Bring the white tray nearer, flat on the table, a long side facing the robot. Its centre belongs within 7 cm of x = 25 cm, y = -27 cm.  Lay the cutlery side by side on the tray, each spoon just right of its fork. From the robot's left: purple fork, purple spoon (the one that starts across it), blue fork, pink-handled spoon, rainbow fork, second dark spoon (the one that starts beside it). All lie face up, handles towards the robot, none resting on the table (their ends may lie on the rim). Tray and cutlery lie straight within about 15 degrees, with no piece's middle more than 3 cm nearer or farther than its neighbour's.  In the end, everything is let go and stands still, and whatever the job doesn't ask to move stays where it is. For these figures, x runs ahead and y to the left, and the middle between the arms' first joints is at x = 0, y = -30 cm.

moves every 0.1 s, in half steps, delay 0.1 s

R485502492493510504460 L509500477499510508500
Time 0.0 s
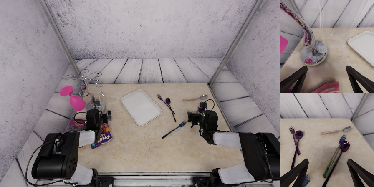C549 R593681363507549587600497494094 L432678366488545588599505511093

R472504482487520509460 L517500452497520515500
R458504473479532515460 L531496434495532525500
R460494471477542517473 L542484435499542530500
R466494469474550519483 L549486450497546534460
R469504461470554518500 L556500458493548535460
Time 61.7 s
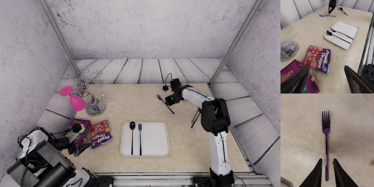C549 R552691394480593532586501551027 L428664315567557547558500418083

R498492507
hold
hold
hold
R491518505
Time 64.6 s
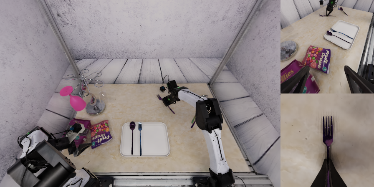C549 R548699399479592534585500552004 L428664315567557547558500418083

R502392499
R500404500
R502430496
R504456489
R502460490
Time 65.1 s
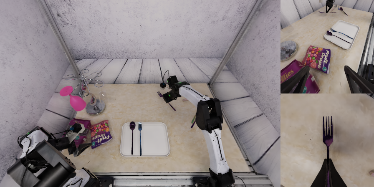C549 R548691400480593532586500552004 L428664315567557547558500418083

R500456497
R500456500505500503497
R500456503507500502497
R500456506508500503497
R498464507508500503497
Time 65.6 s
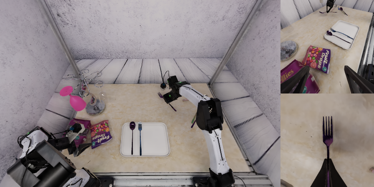C549 R549689398481593531586501552004 L428664315567557547558500418083

R497478505
R497496503
R498508501
R498508501
R498508501
R498508501
R498508501
R498508501
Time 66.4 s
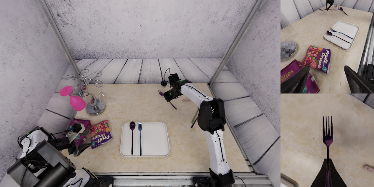C549 R549684399480592534586500552004 L428664315567557547558500418083

R497508500
R499510498
R500510500
R502510499
R500510497
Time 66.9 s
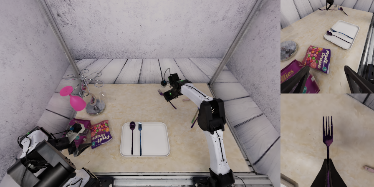C549 R548684399479592534586500552004 L428664315567557547558500418083

R500510497
R500510497
R502510499
R479508478497504500497
R458508457497510503497
R449504446497512503497
R436478444503514503497
R434446457511516507497
R438436461514520507497
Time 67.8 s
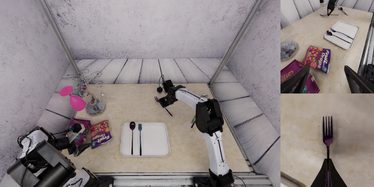C549 R538692387480594528588505548004 L428664315567557547558500418083

R455442472512518505497
R457456468511520504497
R458466460508520503497
R451468449507522502497
R456462461508518503497
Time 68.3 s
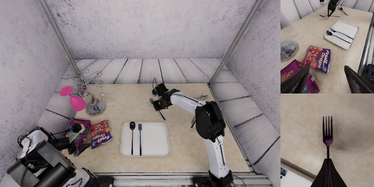C549 R527690378480593530591506540004 L428664315567557547558500418083

R453456464510518505497
R456456464510522505497
R451460455510524505497
R463462463508520503497
R458464460508520503497
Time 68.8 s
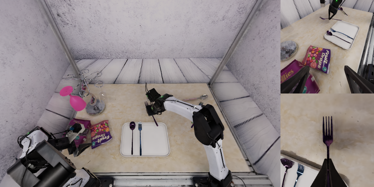C549 R514688367480593532594509533004 L428664315567557547558500418083

R458462460508522503497
R454462452508524503497
R465464462508520503497
R462462459508520503497
R462462459508522503497
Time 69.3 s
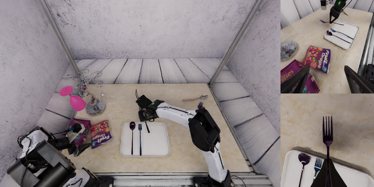C549 R503688357481592533596511526004 L428664315567557547558500418083

R457462453508524503497
R466462463507520502497
R460460463507520502497
R459462464507522502497
R454470458507524502497
